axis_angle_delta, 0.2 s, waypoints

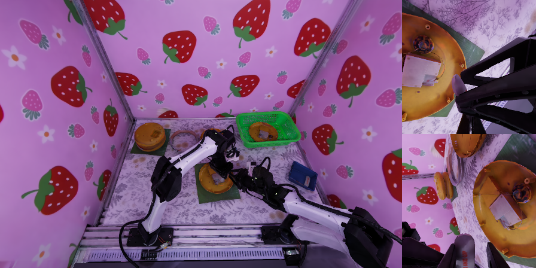R 243 -72 129, 60 68 -44, -30 -32 -90, 33. L 228 -40 141, -29 -29 -91, -71 -57 41, 3. Camera -118 77 874, 64 -1 -77, -1 -100 0

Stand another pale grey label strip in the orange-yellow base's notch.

right position: -1.2 -1.4 1.2; rotation: 0.72 -0.69 -0.06 1.0; gripper: 3.4
left position: 0.0 0.0 -0.1; rotation: 0.22 0.97 0.12 0.3; gripper: 0.0
